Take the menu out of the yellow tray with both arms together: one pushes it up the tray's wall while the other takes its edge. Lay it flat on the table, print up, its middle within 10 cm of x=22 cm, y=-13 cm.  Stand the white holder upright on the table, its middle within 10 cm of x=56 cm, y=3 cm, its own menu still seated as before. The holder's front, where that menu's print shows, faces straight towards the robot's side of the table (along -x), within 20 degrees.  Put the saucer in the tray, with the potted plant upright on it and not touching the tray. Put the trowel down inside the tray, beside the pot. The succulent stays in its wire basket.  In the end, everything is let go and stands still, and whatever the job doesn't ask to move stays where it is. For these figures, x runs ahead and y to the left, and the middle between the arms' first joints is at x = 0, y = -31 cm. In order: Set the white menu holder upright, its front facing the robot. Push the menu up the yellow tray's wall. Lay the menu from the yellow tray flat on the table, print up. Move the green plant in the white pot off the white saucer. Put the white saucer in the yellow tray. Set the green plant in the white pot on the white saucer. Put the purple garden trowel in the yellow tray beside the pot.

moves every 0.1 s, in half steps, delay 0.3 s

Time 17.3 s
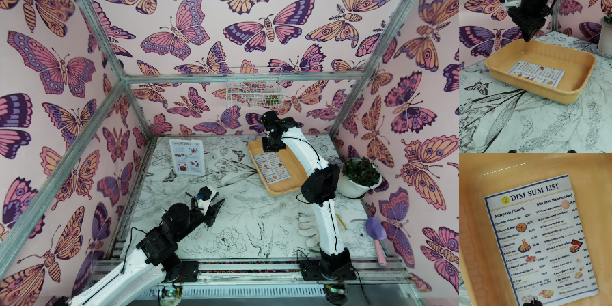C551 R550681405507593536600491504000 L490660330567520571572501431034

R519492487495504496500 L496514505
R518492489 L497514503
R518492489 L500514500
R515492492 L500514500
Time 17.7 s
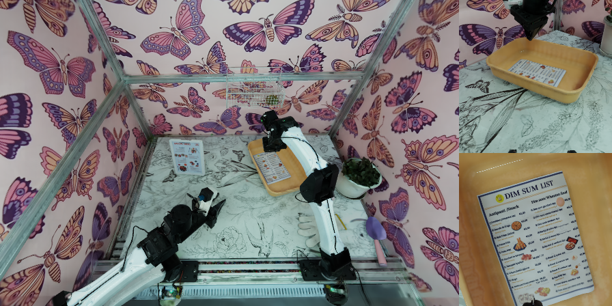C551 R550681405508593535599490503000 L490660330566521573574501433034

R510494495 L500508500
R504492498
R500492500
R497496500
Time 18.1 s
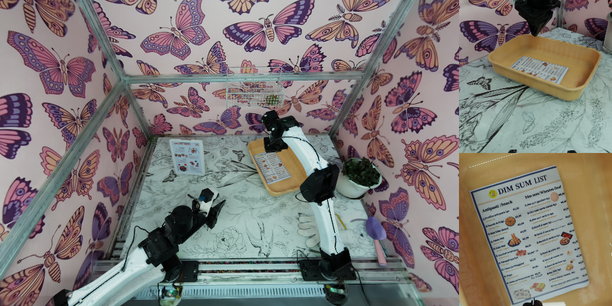C551 R553681403510594533599488502000 L490663330565522573575501434034

hold
hold
hold
hold
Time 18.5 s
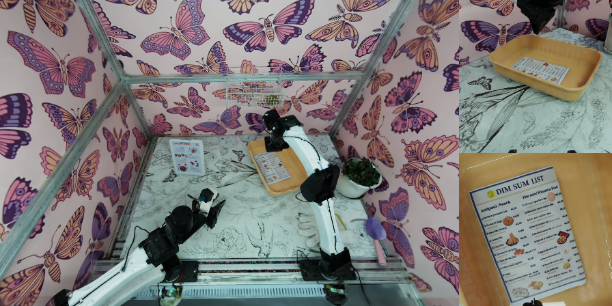C551 R553680403510594533599489501000 L489662331565521573575501434034

hold
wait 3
R500496503
R500496503
R518514510500498503500 L518508513495492496520
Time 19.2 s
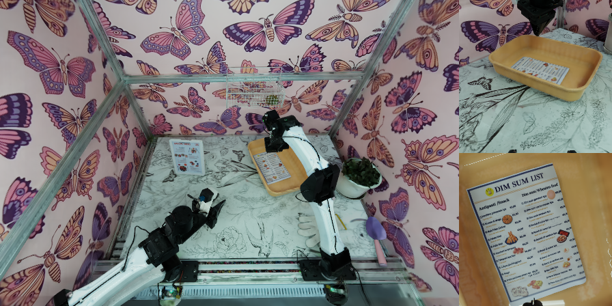C551 R553681403511594533599488501000 L489662331565521573575501434034

R533530520500498506500 L533514526492484491520
R550544528500498506500 L548522542488474487511
R557530539506496511500 L549522553489464482500
R545506539512494513500 L536504553494464479500
R538498541514490515500 L534488553497462473500
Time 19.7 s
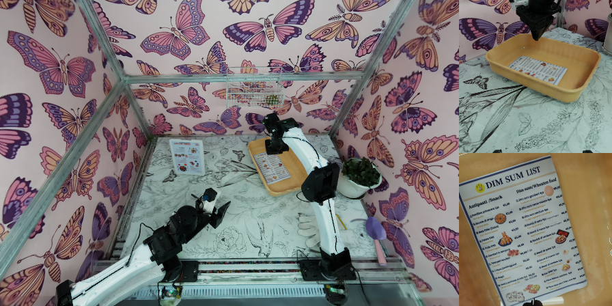C551 R558690404512595527599487500000 L495666332563525574576498436054

R537502543514490515500 L534478556499460470500
R531504538512488513500 L538470551499462470500
R538516536508490512500 L543472554499462470500
R539524537508490512500 L546474556498460469500
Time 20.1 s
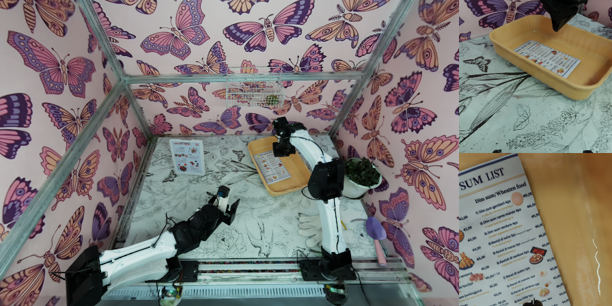C551 R567698409509596528600491499000 L502674339551530581585492449054

R532526536506490511500 L542480552498464472500
R523554525503490508500 L545490552494462473500
R510578519502490507500 L548494555494460473500
R498580509498490506500 L542494547496466478500
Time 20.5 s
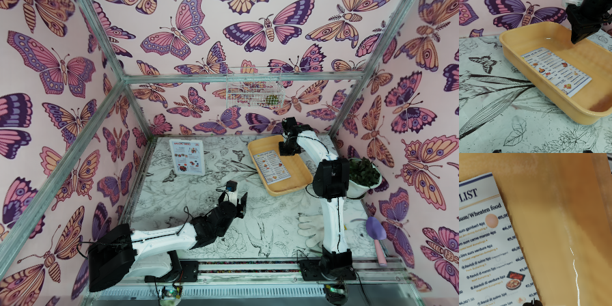C551 R575701414505595531600495499000 L511676346540528587591482463054

R494568510499490504500 L543504545493464478500
R490554515503492505500 L543510548490460478500
R492538512505492504500 L538510541490466484500
R493532508502494504500 L538522541488466487500
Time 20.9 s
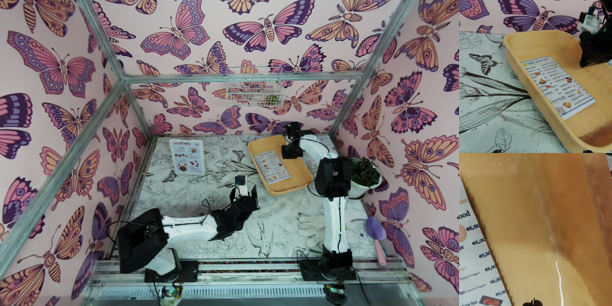C551 R578711414504595530600496500000 L518676353529528591593471479054

R493526508500494503500 L536534541485464490500
R495522506500494503500 L531532538488468492500
R496526502497494503500 L528536532487470497500
R496528499497494503500 L518536529489470498500
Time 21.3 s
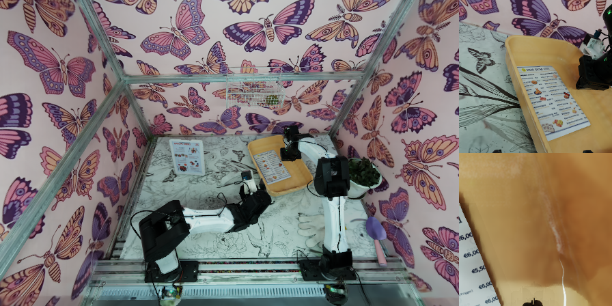C551 R578714416503595532600496501000 L527677360518529594591459495054

R496528499497494503500 L523532528489472498500
R494526498496494502500 L516534524489474501500
R496522499496494502500 L501532514492482506500
R496520499497494503500 L496530510492484509500
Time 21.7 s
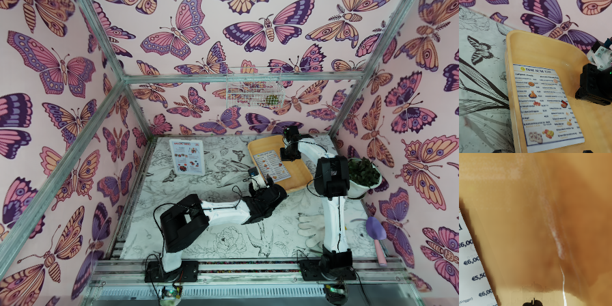C551 R578716416503594533600496501000 L535679366509533594587452508054

R496520499497494503500 L496528510492484509500
R496520499497494503500 L503524515493484508500
R496520499497494503500 L501524514495486509500
R496520499497494503500 L498526511495486509500
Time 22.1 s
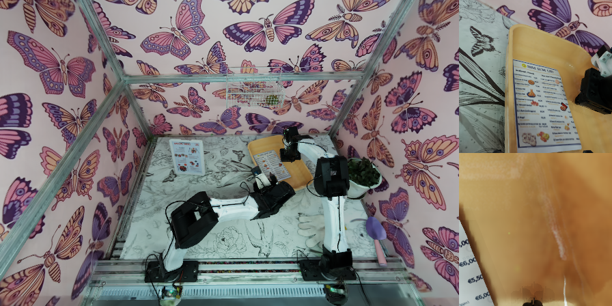C551 R578717416503594533600496501000 L537681367504536593585450516054

R495522496496494502500 L498526511495486509500
R495522496495494503500 L498524511495486509500
R497520497495494503500 L492522509495490512500
R495520496495494503500 L488520505497492513500
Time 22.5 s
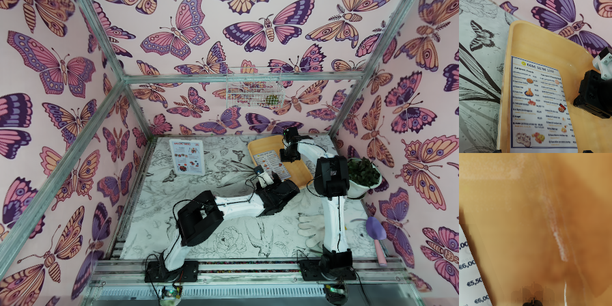C551 R577717416503594533600496501000 L539682369502538593583448520054

R497518497496494502500 L486518504498492514500
R496516499497494503500 L489518504499494513500
R496512499 L489516504499494513500
R498510499 L488516505499494513500
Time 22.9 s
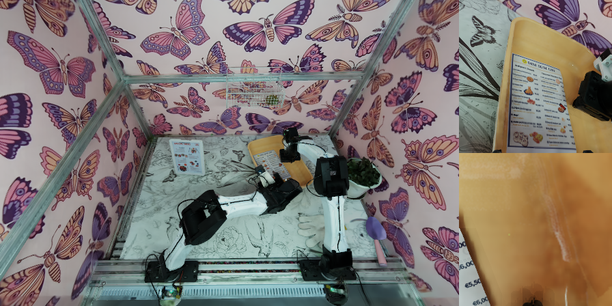C551 R577718416503595532600497501000 L540683369500539592582447523054

R498510499 L492514503499496513500
R498510499 L493508502501496508500
R500510497 L496502502
R500510497
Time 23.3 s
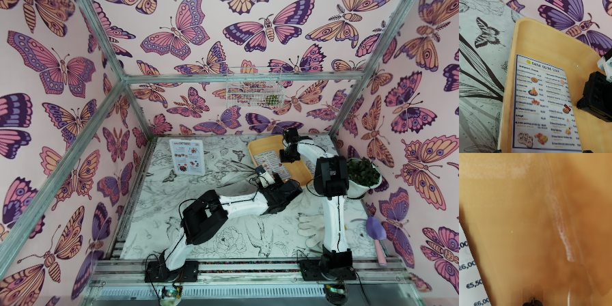C551 R577718416501595532600498503000 L540685370497539592584451524054

R500510497
R500510497
R500510497
R501510496
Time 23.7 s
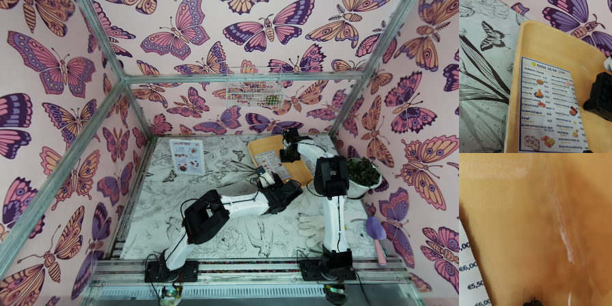C551 R577718416501595533600498504000 L539685370495539592584452525054

R500510497
R500500497 L497524519
R500492494 L491546537
R501490496 L491548540
R501490496 L493566544
R501490496 L506574542496506499500
R500490497 L513562527497508497500
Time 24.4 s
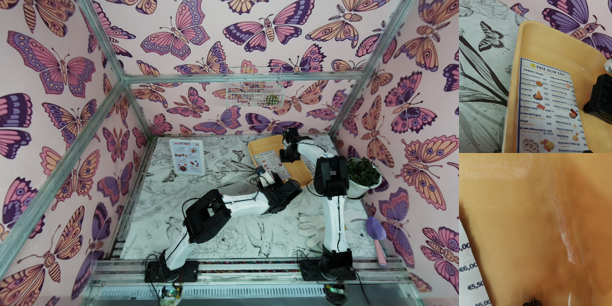C551 R577718416501594533600498504000 L538689374493538592584452526054

R492492493496500499500 L521560518497508497500
R487494491493502499500 L531550513498506496500
R479494490491502498500 L527536508498506496500
R476496487490502496500 L522518506498506496500
